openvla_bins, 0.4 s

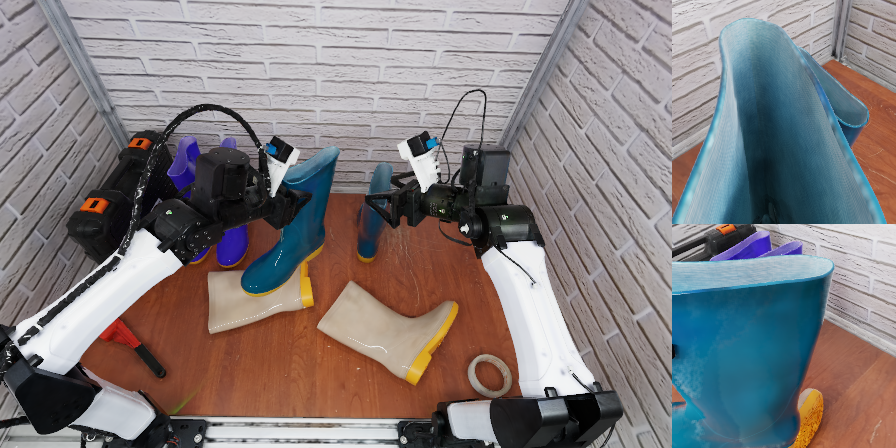R 94 -64 653, -77 -23 60, 63 -46 63, 89. L -76 -65 671, 61 -28 74, 74 54 -40, 47. Camera 868, 4 -64 -77

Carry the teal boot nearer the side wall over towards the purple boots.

128 129 128 128 128 128 244 156 99 152 131 108 82 8
